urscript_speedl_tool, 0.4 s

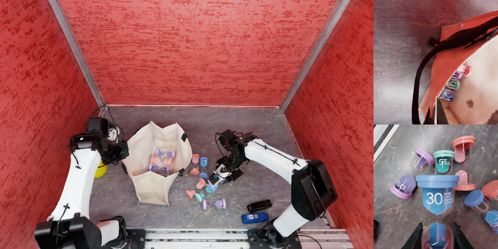R 167 786 338, -29 94 -18, -62 -4 78, 37. L -237 682 397, 24 88 41, 92 -34 20, 2. Camera 888, 2 77 63, 100 -2 0

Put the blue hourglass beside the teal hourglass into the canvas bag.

speedl(in_tool([0.012, 0.010, -0.030, -0.03, 0.01, 0.02]), a=5) # right
rq_move(164) # right
speedl(in_tool([0.000, 0.000, 0.000, 0.00, 0.00, 0.00]), a=5) # left
rq_move(255) # left
